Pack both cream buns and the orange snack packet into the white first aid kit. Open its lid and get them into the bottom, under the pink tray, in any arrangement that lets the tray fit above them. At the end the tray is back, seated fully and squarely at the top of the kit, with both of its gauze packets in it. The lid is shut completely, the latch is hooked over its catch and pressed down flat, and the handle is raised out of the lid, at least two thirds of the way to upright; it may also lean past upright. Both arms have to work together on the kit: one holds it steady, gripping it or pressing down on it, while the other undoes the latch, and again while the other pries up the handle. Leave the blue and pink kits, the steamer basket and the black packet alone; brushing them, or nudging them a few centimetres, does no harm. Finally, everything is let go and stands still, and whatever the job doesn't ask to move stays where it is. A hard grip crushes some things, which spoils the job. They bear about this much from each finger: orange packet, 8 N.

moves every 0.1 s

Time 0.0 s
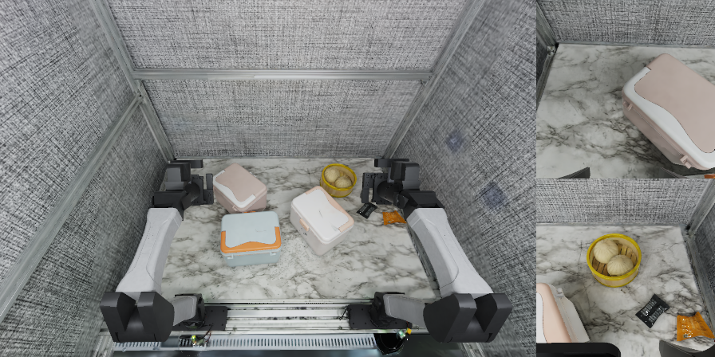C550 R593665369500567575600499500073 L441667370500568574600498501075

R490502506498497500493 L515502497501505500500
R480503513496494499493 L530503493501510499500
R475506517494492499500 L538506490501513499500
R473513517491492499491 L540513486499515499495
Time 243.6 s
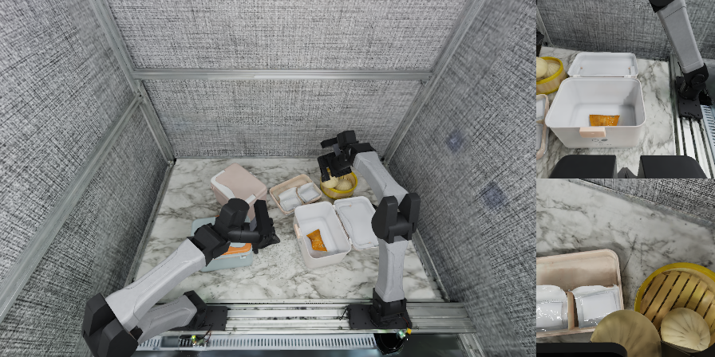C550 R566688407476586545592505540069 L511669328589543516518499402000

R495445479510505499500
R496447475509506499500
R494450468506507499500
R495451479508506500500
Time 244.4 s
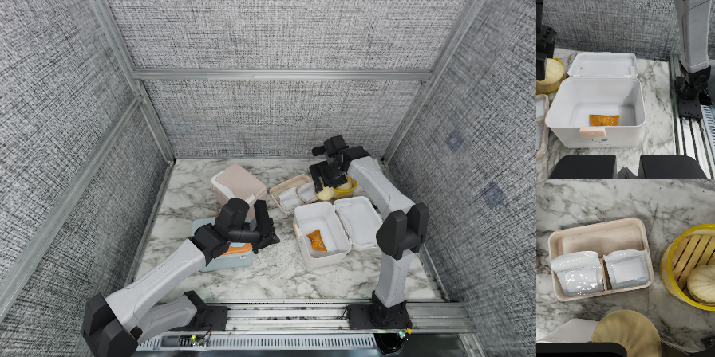C550 R556681386483591538594503534069 L511669328589543516518499402000

R495455478509506501500
R496459474508507501500
R493460467507507501500
R495461477509506502500
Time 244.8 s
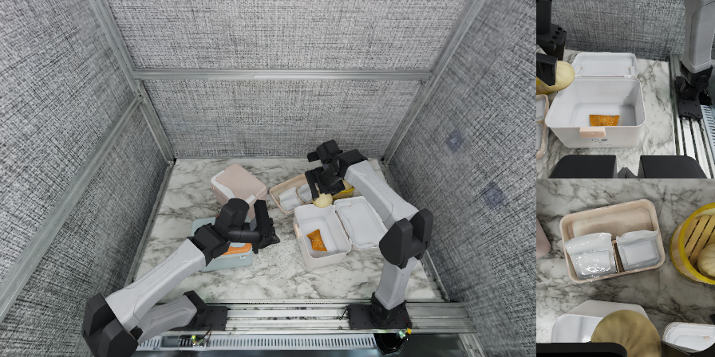C550 R551678375487593535595502532069 L511669328589543516518499402000

R495465478508507502500
R496473475506508501500
R493478467504508501500
R495476478507507502500
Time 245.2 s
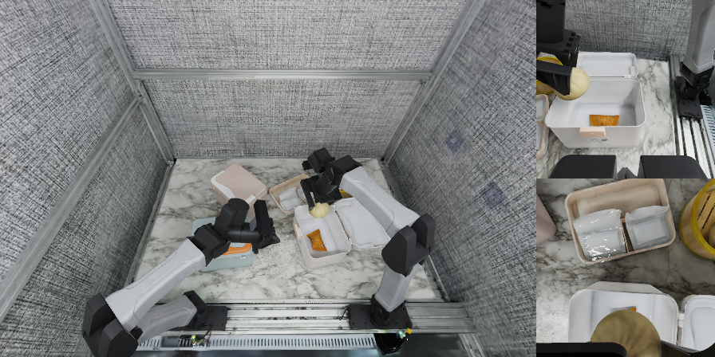C550 R547679364492595530596500528069 L511669328589543516518499402000

R499486489509507503500
R503498496509506504500
R504502498508505503500
R503506500508503504500
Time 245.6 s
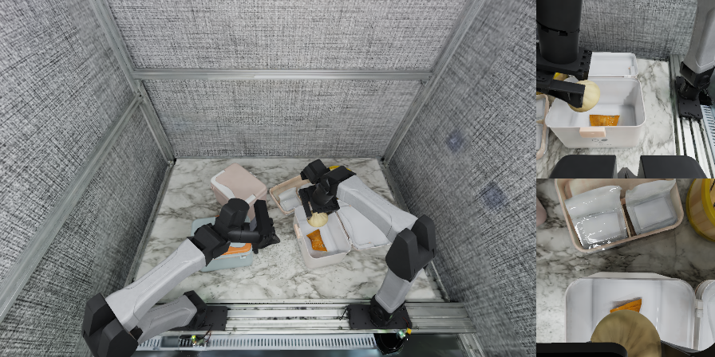C550 R547688360495596528597499524069 L511669328589543516518499402000

R502508505510502505500
R503503506510502505500
R503504507510502504500
R501505510511501505500
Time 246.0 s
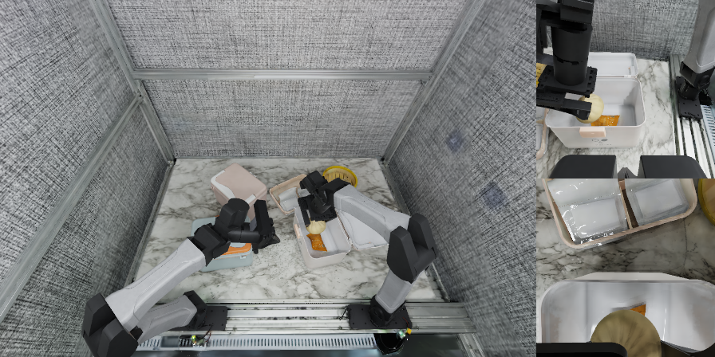C550 R547700359494596529597499523069 L511669328589543516518499402000

R502503509510501504500
R502500508509501504500
R500496512510501504500
R499495512510501504500
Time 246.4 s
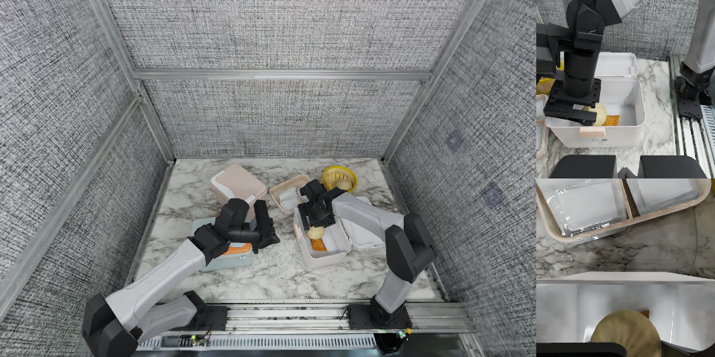C550 R548708358494595529597499523069 L511669328589543516518499402000

R499493512509501504500
R499491512509501504500
R499489514509501504500
R499489513508501503500
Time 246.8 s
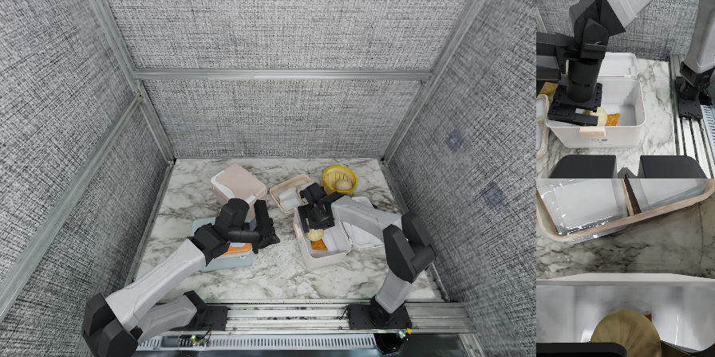C550 R548711358493595531597500522069 L511669328589543516518499402000

R500490512508501503500
R500492512507501503500
R501494510506501502500
R501493509506501502500
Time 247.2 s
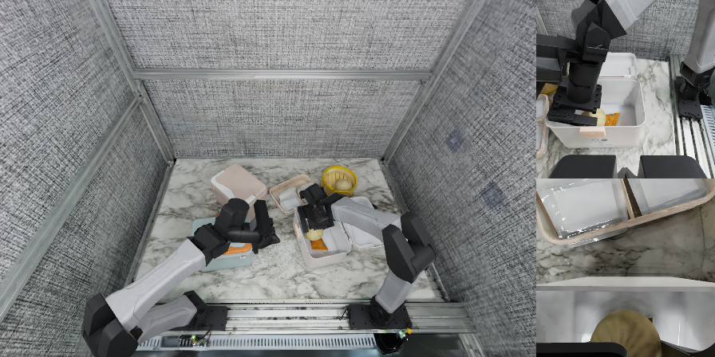C550 R547712359493594533597500522069 L511669328589543516518499402000

R501492509505501502500
R502491508505500502500
R502491507504500502500
R502491507504500501500
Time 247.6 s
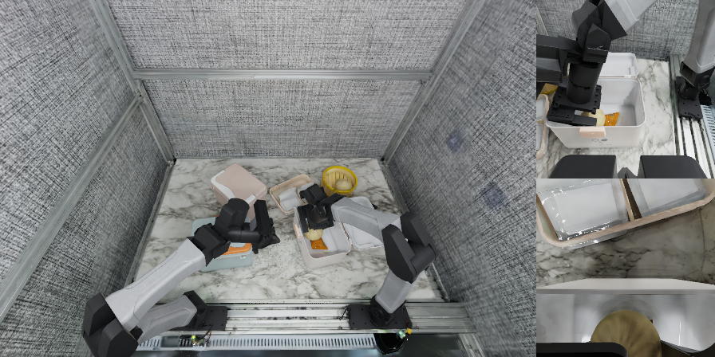C550 R547713359492594534598500522069 L511669328589543516518499402000

R502490507504500501500
R502491507504500502500
R501491506504500501500
R501491504503500501500
R501491504503500501500
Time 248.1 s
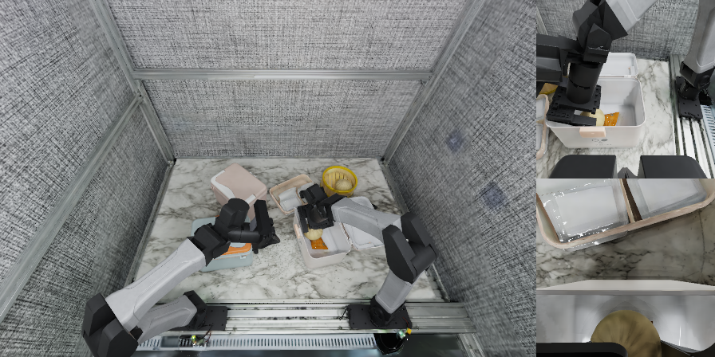C550 R547712359492593535597500522069 L511669328589543516518499402000

R501492504
R501493504
R500494504
R500496503
